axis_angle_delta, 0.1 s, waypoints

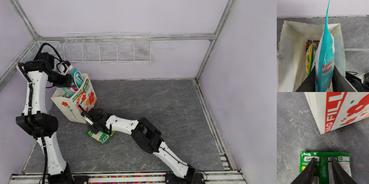R 314 221 35, 32 51 -80, 86 -52 1, 41. L 461 313 268, 39 -31 -87, -21 -95 25, 30. Camera -112 -59 881, 64 -1 -77, -2 -100 0

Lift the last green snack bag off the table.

right position: -4.6 -4.4 -2.0; rotation: -0.80 0.60 0.09 3.4; gripper: 4.1
left position: -0.6 0.1 -4.5; rotation: 0.32 0.92 -0.21 8.3; gripper: 2.3
